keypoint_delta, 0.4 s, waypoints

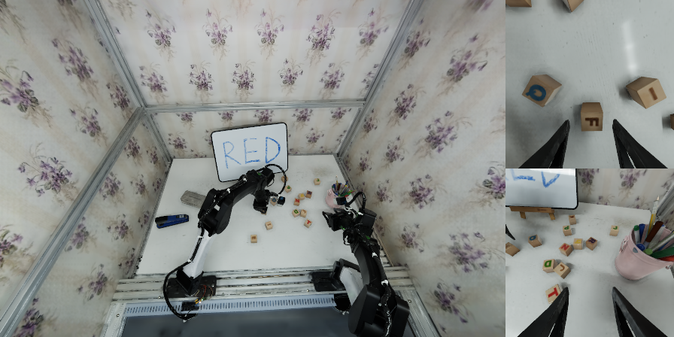R 360 794 419, -27 51 82, 95 1 30, 53. L 59 862 480, 23 97 -6, -23 -1 -97, 52. Camera 910, 0 76 66, 100 0 0

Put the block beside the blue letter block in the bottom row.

R498499500507502502499502498 L497520499502498502502499492
